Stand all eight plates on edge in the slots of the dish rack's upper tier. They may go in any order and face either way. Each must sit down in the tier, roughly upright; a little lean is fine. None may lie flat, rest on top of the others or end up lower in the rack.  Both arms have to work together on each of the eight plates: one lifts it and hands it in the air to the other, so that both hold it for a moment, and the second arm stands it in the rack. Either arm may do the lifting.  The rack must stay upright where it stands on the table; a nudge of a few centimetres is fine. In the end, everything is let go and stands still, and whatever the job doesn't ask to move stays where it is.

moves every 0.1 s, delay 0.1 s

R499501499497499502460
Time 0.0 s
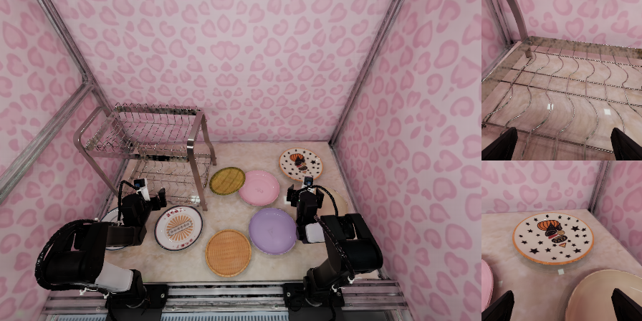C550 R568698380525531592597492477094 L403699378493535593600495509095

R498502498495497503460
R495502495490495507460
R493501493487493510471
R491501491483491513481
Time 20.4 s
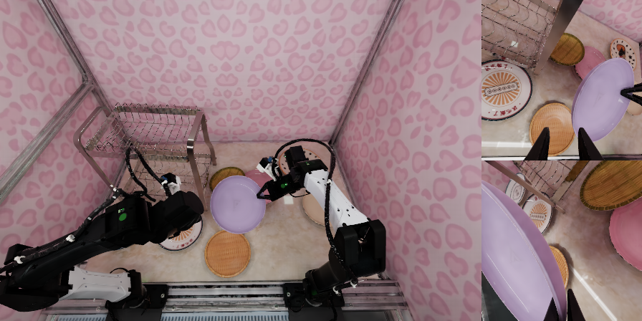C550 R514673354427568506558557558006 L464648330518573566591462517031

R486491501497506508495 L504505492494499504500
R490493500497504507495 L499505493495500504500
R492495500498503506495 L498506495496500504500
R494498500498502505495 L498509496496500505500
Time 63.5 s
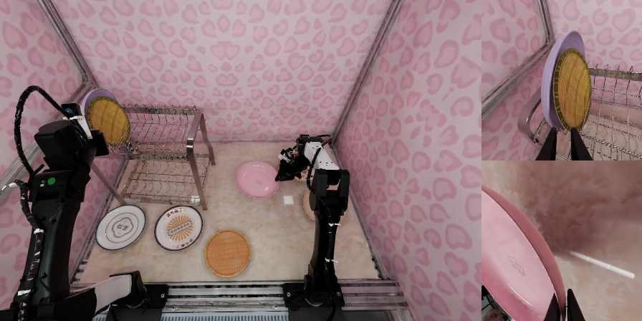C550 R539701391444582497582557505006 L387609372464525590593514533020

R480456480512496508495 L544516480489506488507
R479454481514496509495 L543520478488505488500
R479452486517496509495 L540524476487503488500
R479453486517496510495 L539526475486503488500
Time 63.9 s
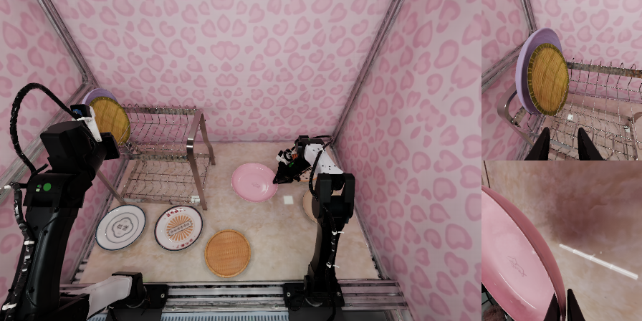C550 R535695383441581496580559508006 L399608367473530592596507526030

R483460491515497508495 L527524481488501491500
R483461491515497509495 L526525480488500491500
R483461489515497509495 L528528479487500491500
R481459484516497509495 L537528477487502491500
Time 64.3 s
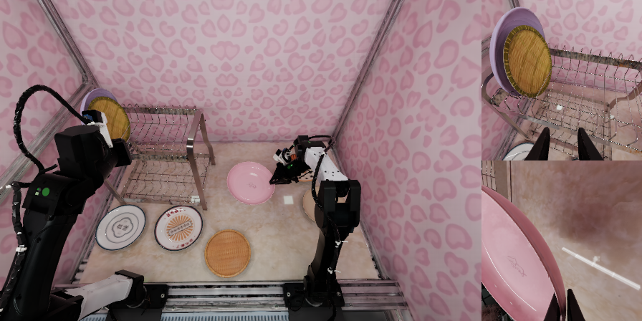C550 R530689379437578501577562515006 L410611362481538590598499521030

R484460489515497508495 L525525482488500493500
R483459489515498509495 L524527482487499494500
R482460488515498510495 L526529481487499494500
R481461482515498510495 L535531478487501493500
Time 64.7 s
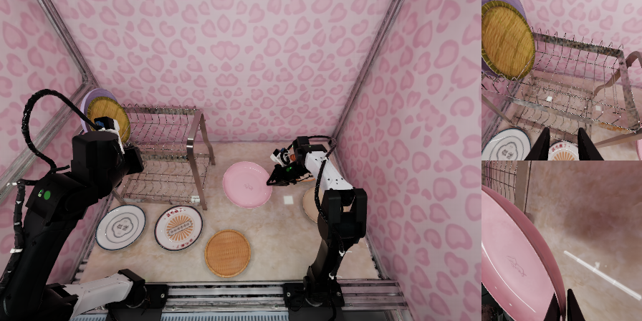C550 R526683374434575505574563523006 L421613357488545589598491517030

R484462487514498509495 L524527482488500496500
R484460488515498509495 L521527482488498496500
R483461488515498510495 L524527481488498496500
R481461482515498510495 L532529477488500495500
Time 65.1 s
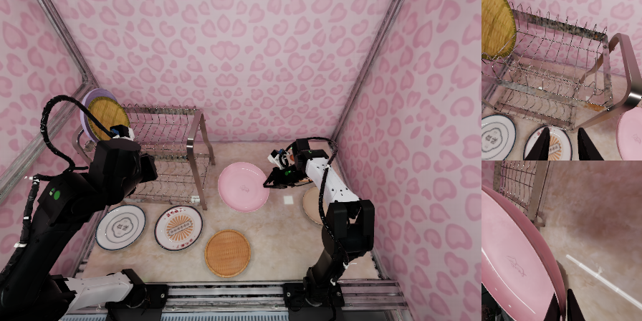C550 R522678368431571509570565529006 L432618352496551586598484514030

R484463487513498510495 L522527482489499497500
R485462488514498510495 L520527482489498498500
R485463488514498510495 L522527480489498497500
R483463483514497510495 L530530477488500497500
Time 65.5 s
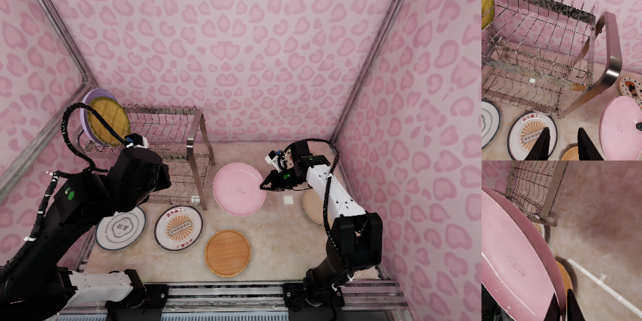C550 R518673363427567513566566535006 L444623346504557582596476512030

R485464487514498509495 L521527482490499499500
R488467492513498508495 L519527483490498499500
R492472495511499507495 L521528481490498499500
R492474496510499507495 L529533479488500499500
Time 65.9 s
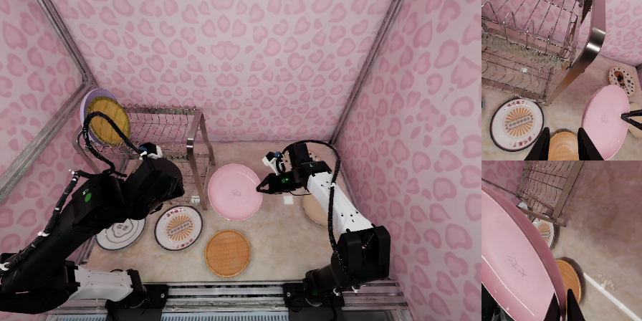C550 R514668358424563515563566540006 L454627341511562578594469512030

R494475496510499507495 L521531483490499501500
R495475497510499506495 L518532485490498502500
R496476498509499506495 L517533484490499501500
R496477499509499506495 L519533484490499502500
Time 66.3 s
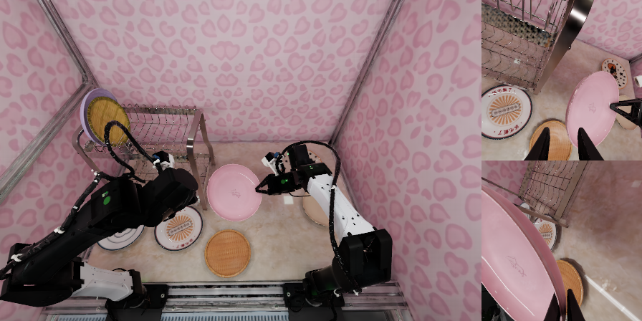C550 R513668357423562516563567541006 L461631338515565575592464513030

R496478499509499506495 L518533486490500502500
R496478499509499505495 L516529488491500502500
R497480499508499504495 L510525489492500503500
R497487500505499503495 L508523490493500504500
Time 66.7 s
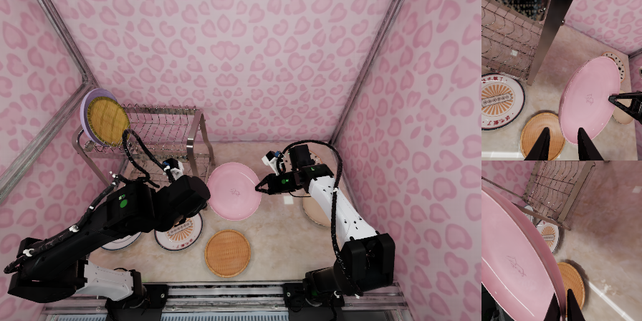C550 R513664357422560518561566544006 L468636335517568571590460516030

R499494501 L507524490493500505500
R500499502 L506524491493500505500
L506525491493501506500
L505525491493501506500
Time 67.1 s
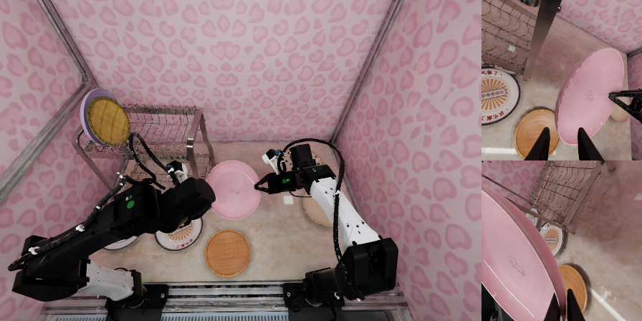C550 R512662357420557519559566547006 L471638334518569570589458518030

L506525490493501506500
L504523491494501506500
L501521491494501507500
L499519492495501507500
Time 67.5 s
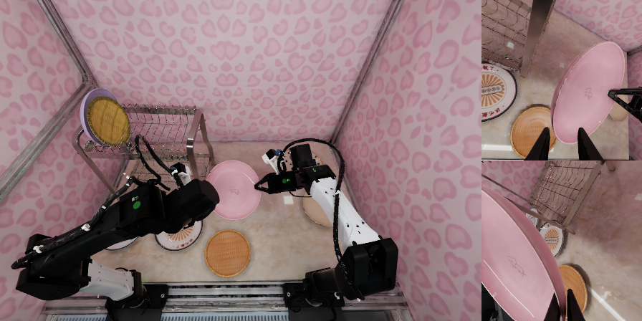C550 R512662357420557519559566547006 L473640334519570569588457519030

L498519492495501508500
L498519492495502508500
L498518492495502508500
L496516493496501508500
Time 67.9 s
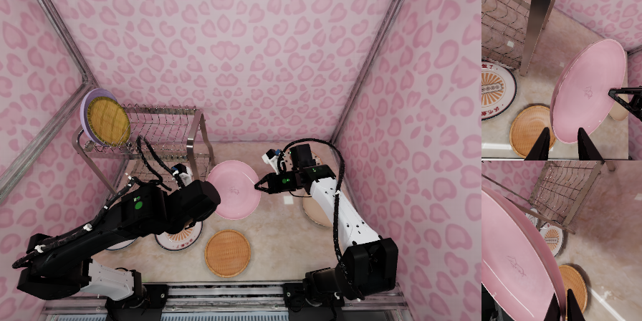C550 R512662357420557519559566547006 L473641333519571568589458520030

L496511495497501506500
L495507497498500504500
L496503499
L498501500
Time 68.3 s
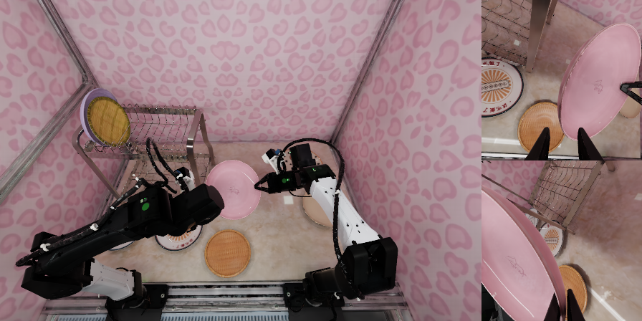C550 R512662357420557519559566547006 L473644332516574565591463520030

hold
hold
hold
L501501502501500498500
L501503503501499497500
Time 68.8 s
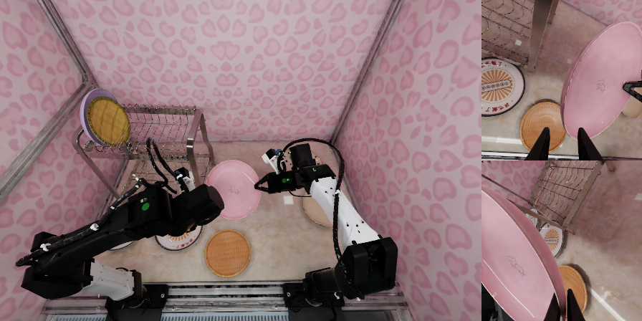C550 R512662357420557519559566547006 L472645332514575565591465520030

L502508508502499495500
L503508512503498493500
L504506515503499492500
L506502516503500493500
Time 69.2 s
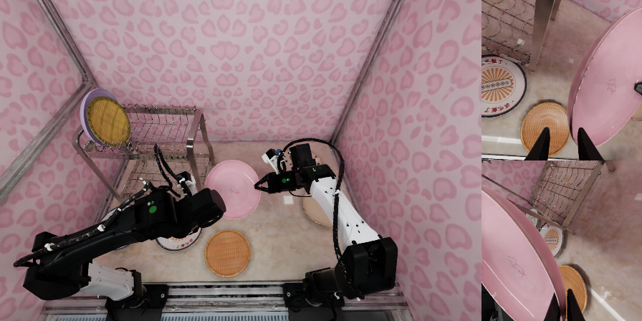C550 R512662357420557519559566547006 L472651333513575564591466522030

L508499514503501493500
L507498512503501494500
L505496509503501495500
L504495508503501496500
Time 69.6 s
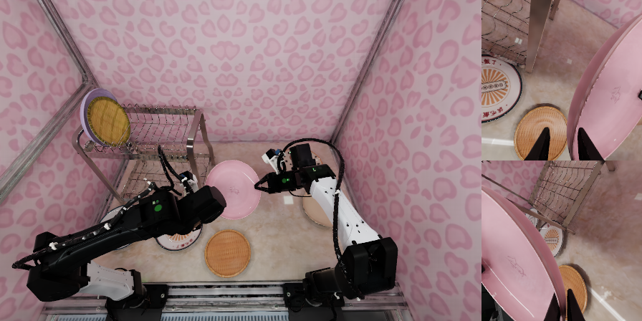C550 R512662357420557519559566546006 L473654336514575565590463523030

L504495508503501496500
L503497509502501496500
L502497508502501497500
L502496507502501497500
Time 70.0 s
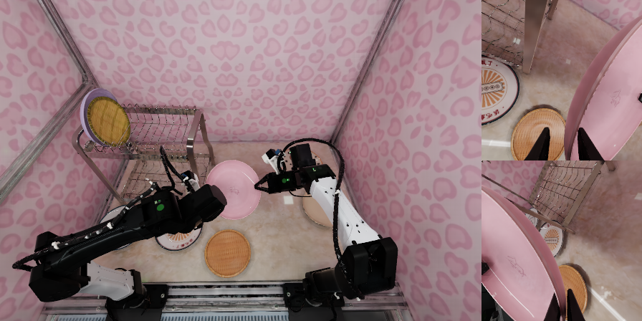C550 R512662357420557519559566546006 L474656338515574565590462522030

L503495506502501497500
L502495505502501497500
L502495505502501497500
L501494504502501498500
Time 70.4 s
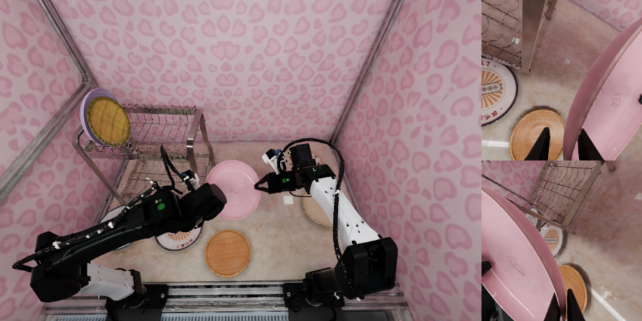C550 R512662357420557519559566546006 L474656339516574565590462522030

L501493504502500498500
L501493504502500498470
L501493504502500497470
L499494503502500498489
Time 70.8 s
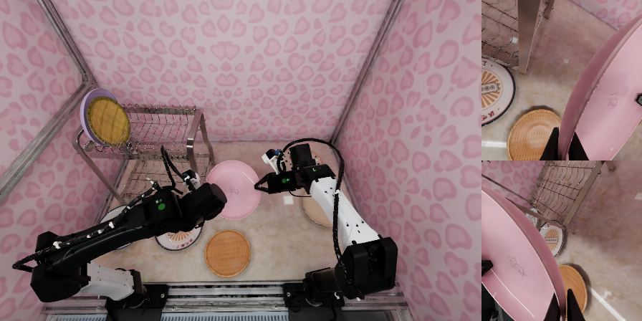C550 R512662357420557519559566546006 L475656339518574565589460521011

L496497503502500500492
L497498503502499501492
L497499503501499501492
L497500503
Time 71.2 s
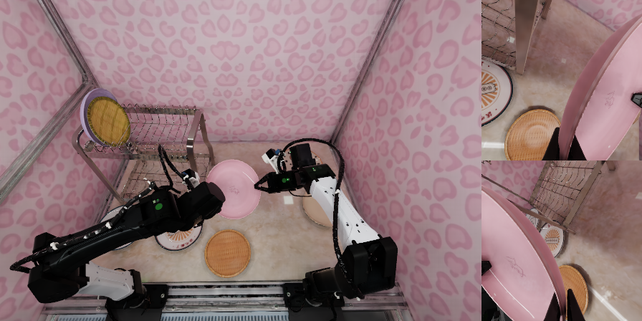C550 R512662357420557519558567546006 L475655339519573565589459520009

L497500502
L497500502
L497500502
L497500502
L497500502
L497500501
L497500501
L497500501
L498500501
L498500501
L498500501
L498500501
R501501499500500499527 L498500501
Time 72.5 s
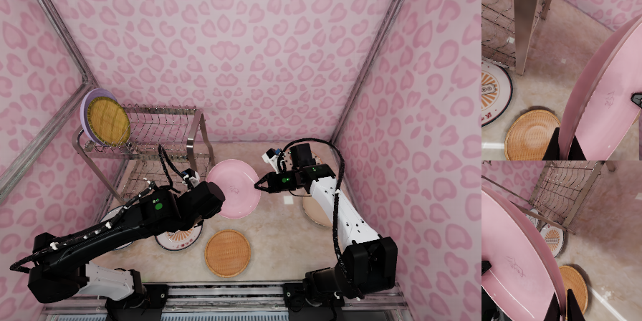C550 R512662357420557519558567546006 L475655339520573565589458520009

R501501499500500499527 L498500501
R502497498499500501520
R504494497 L509499496499503497493
R514486495498500502500 L513499494499504496493
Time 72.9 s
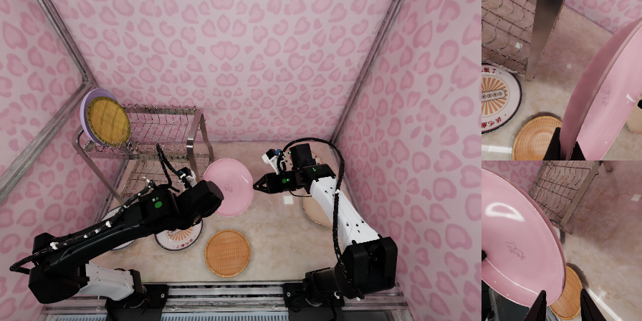C550 R513663357421559520560564548031 L471655341513572568590463523008

R523478493498500503500 L513500495499504496493
R532475494499500504500 L512499495499503496493
R535479493498498505500 L510499496499503496493
R524488491496497505500 L507500497499502497493
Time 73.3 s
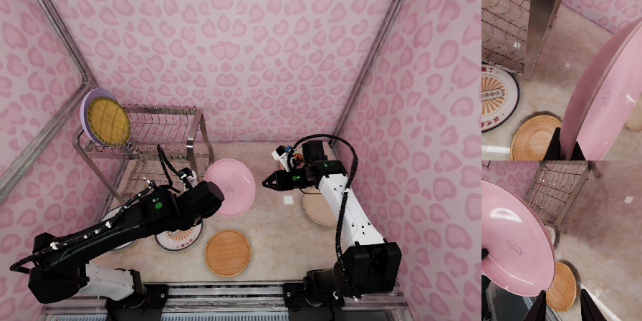C550 R521659358423560523563562547032 L472655341514572568590462522008

R514502489493494506500 L503493499501501498493
R508515487490493506500 L500486500503500500493
R498525483487493507500 L496473501507499502493
R491532480485494508500 L493460502511498502493
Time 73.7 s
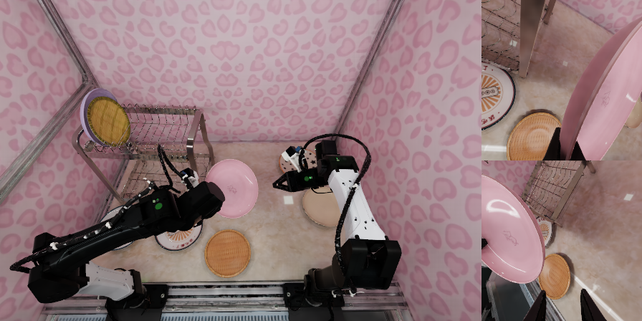C550 R530659356423561520562562548032 L475653340518572567589459520008

R486527481486495508500 L490463503511497503493
R484526483486495508500 L484462505512495506493
R482525484487495508500 L480460507513495508493
R482526485487496507500 L481460507513495509493
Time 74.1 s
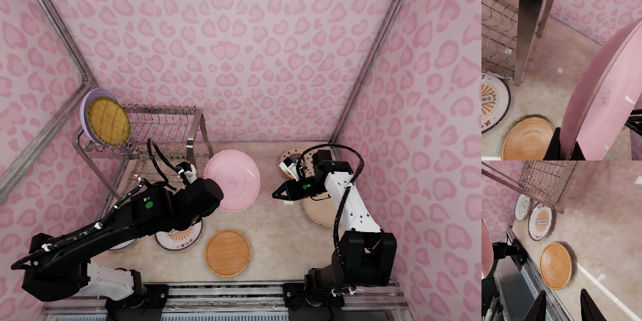C550 R529668351422562511559567544032 L475644340519566573588456517008

R482526486487497507500 L478457508514494509493
R483524488488497507500 L476457509514494511493
R483526488488497507500 L474455509515494512493
R486518492489499507500 L477467507511495511493
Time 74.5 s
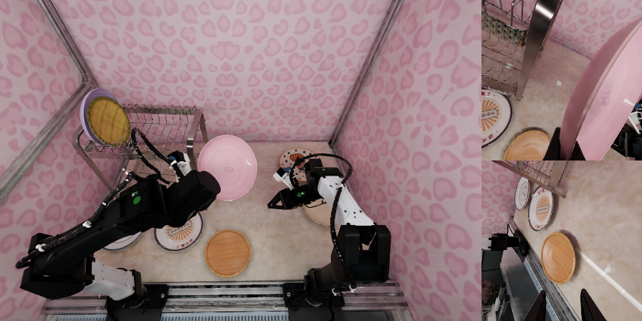C550 R525678345421562499556572540032 L472629342514556581589457515008

R485517491490499507500 L475467508511494511493
R484518490489499507500 L473466510511493512493
R482524487487498507500 L471460512513492512493
R485519490487499507500 L474467510511493511493
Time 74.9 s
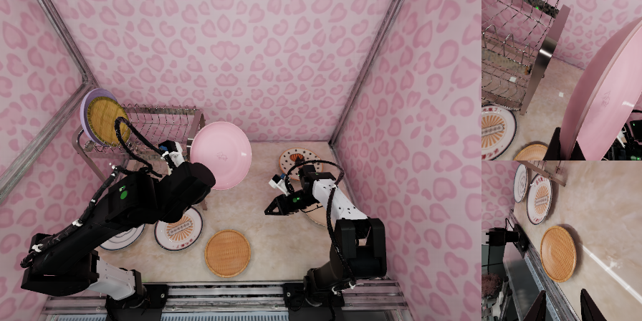C550 R523685342421561492554575538032 L469619344509549587591460514008

R486518490488500507500 L469468512511492512493
R485518489488500507500 L466467515510491513493
R483523485486499506500 L463462518511490514493
R485518488487500506500 L469469513509491512493
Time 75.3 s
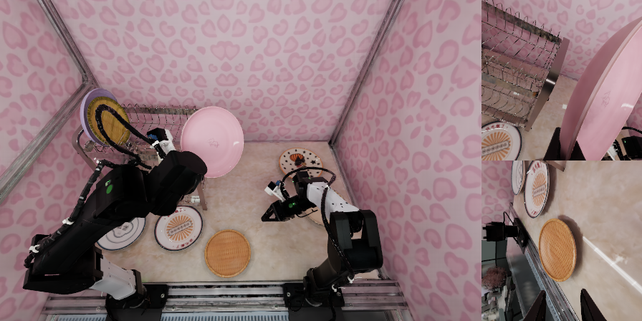C550 R520693339421559485552578535032 L463609347502540592592464514008

R486518488487500506500 L467472513508491513493
R486518488486500506500 L465473515508490514493
R484523485484500506500 L460470519508489515493
R486518487486500505500 L467474514507490512493
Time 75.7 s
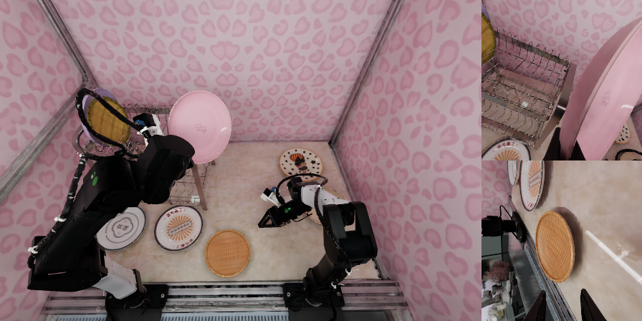C550 R517700336421557479550581532032 L455600352492533594594470518008

R486516487487501505500 L467474515507490511493
R486515488487501505500 L465475517506490512493
R485520485485501505500 L459474521505488513493
R487515487486501505500 L467477515505490510493
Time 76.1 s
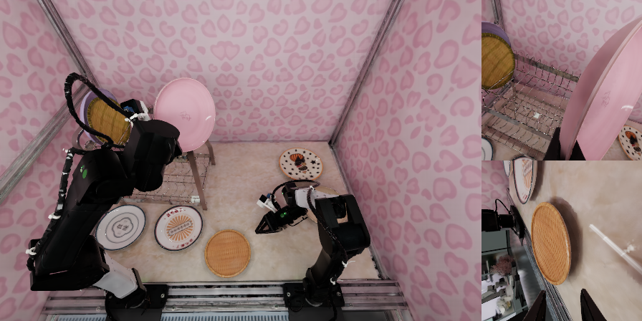C550 R515707332421555472548583529032 L446594357481527594595479525008

R490509490488502505500 L467480514504490510493
R491503493489503505500 L465484516503490511493
R491503492489503504500 L457484520502487513493
R492502491489503504500 L467486514502490510493
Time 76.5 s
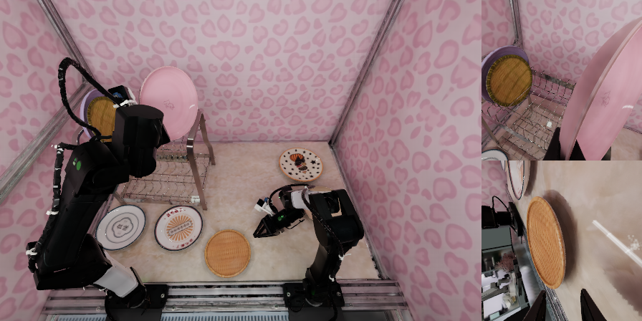C550 R514711331422554469547584527032 L437590362471523593593486533008

R493501492489503503500 L467488513501491510493
R494499493490503503500 L465492515499491510493
R494498493489503503500 L457494519498488512493
R494498493490503503500 L456497518497488512493
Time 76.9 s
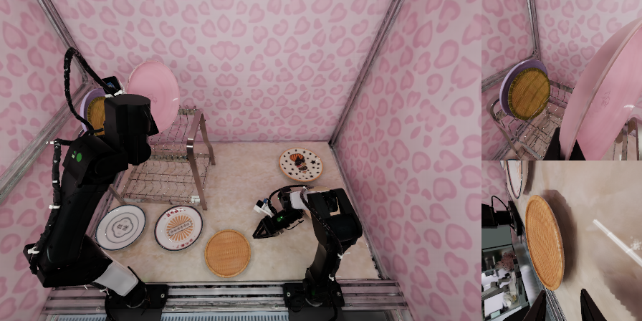C550 R513712330422553468547584527032 L424588369456519588589497545008

R494498493490504503500 L460501519496489513493
R495497494491503503500 L463503518496490512493
R497497496494502502500 L462503516496490512493
R498498498496501502500 L461502513496490511493
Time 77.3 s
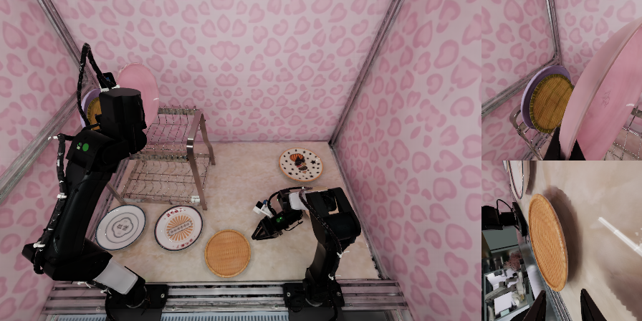C550 R512712329420550467545587520032 L411592376442518579581513557008

R500498499 L463500510497490510493
L467500507498491509493
L472500506499492508493
L475500503499493508493
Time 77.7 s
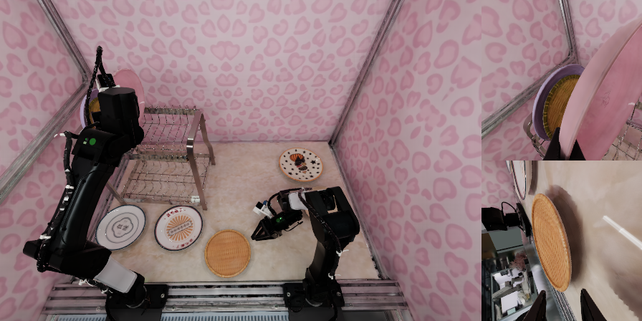C550 R511711329419547466544588517032 L400597381432517571573527563008

L477496500501493506493
L479492497502493505493
R500500502 L482488493504494503493
R500501502 L484489493503495503493
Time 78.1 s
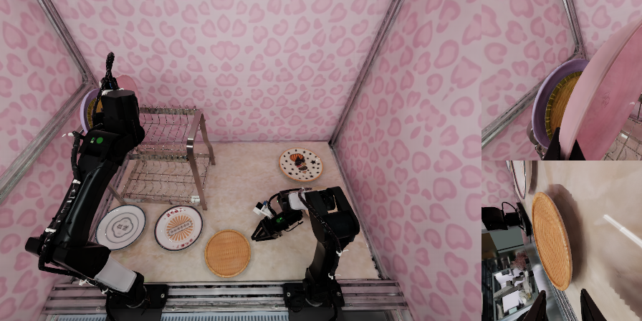C550 R511711328419547465544588516032 L395600384428516567568535565008

R500501502 L485492493502495503493
R500501502 L485493493502495503493
L484493493502495502493
L484492493503494502493
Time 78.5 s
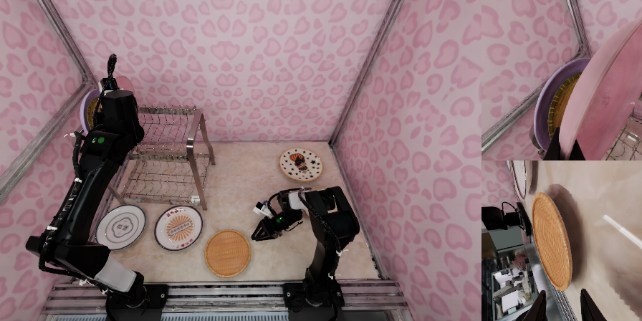C550 R511711328419547465544588517032 L393602385426515565565538566008

L486490492503495502493
L489491492503496501493
L492491492503497501493
L492490492504497500493
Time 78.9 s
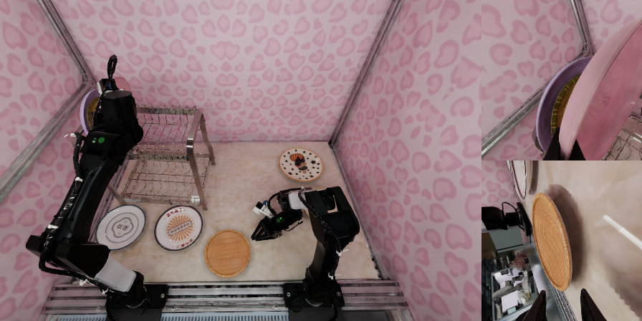C550 R511711328419547465544588517032 L391602385424514563563539567008

L492491492504497500493
L492490491504497500493
L493491492503498500493
L495492493
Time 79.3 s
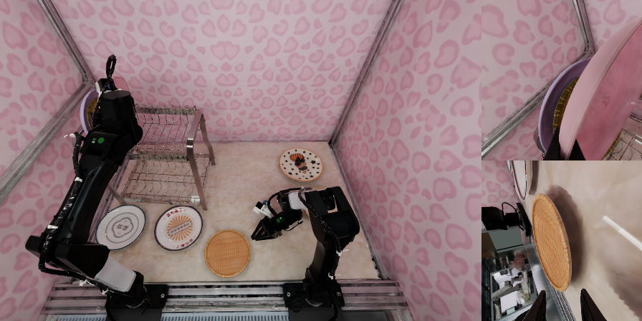C550 R511711329419547466544588517032 L390601385423513563562539568008

L498495495
L500498499
hold
L501502502
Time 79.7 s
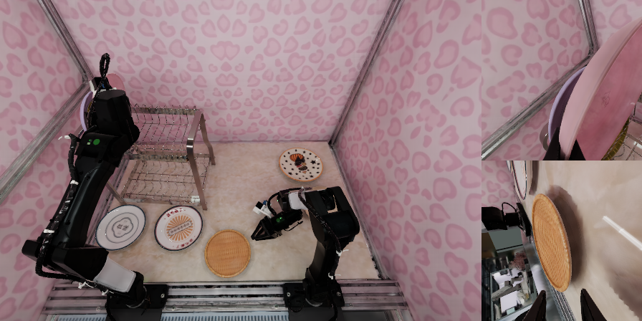C550 R511711329419547466544588518032 L389599383422512562561537570008

L501502502
L501502502
L501502502
L501502502
L501502502
L501502502
L501502502
R499502499 L501503502
R498504498 L500503501500501499493
R495509497 L499505501501502497493
R492513494 L499507501501502496493
R487515490 L498509500502503495493
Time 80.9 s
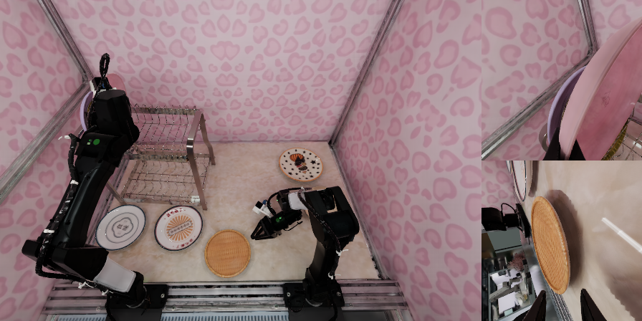C550 R511712330419548467544588519032 L389599383423512562562536570008

R483513490 L498510499502503494493
R480509491 L498511498502503495493
R479506493 L498509496503502495493
R482502496499503502500 L497509495503501496493
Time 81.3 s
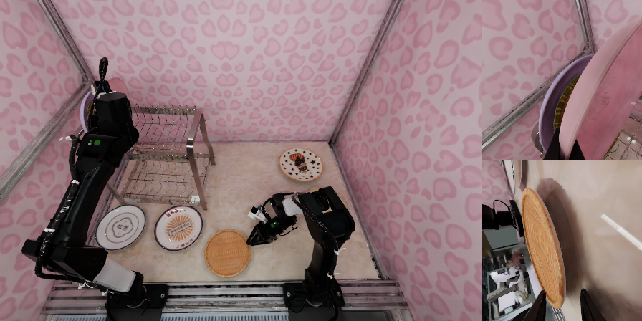C550 R506717325421549464545587518032 L388604384425515564565535568008

R484499499500503503500 L497508496504501496493
R489498501501503503500 L497507496505500496493
R492498500 L498507497505500496493
R495498500 L498507497505500495493
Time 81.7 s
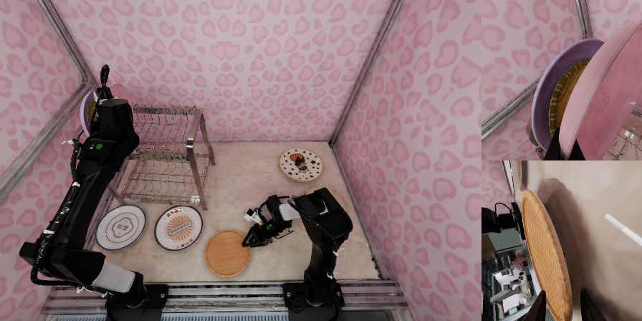C550 R502718324419547465544588515032 L388609384425518564566534567008

R497498500 L498510498504500494493
R498499499 L497509498503500495493
R499499499 L497509497502500495493
R499499498 L496510497501499496493
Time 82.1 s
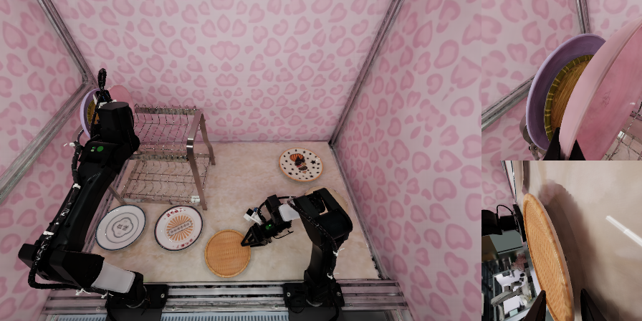C550 R501718324418546466544589515032 L388611384427519565568529568008

R499499498 L496511496500499496493
R499499499 L496511496499499496493
L496511495499499497493
L496511495498499497493
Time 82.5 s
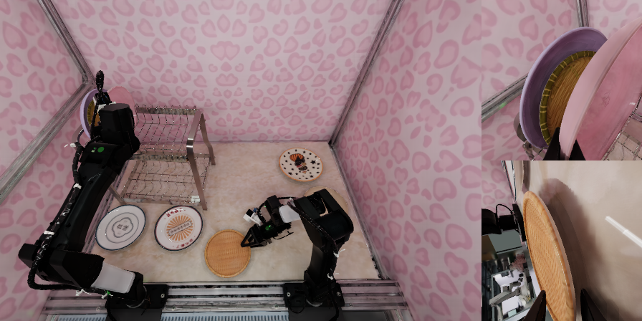C550 R501718324418547466544588516032 L388613385428520566569525568008

R500499501500500500468 L496510495498499498493
R500499500500500500468 L497508495
R500499500500500500488 L497508495
R502504501 L497507495497499500493
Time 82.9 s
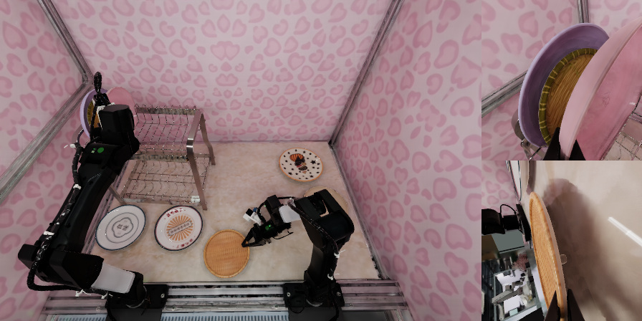C550 R501717324417545466542589515005 L388614384428521566569523568008

R502504501 L497507495497499500493
R502504501 L497506496497499500493
R502503501 L497505496497499501493
R501503501 L497504497497499501493
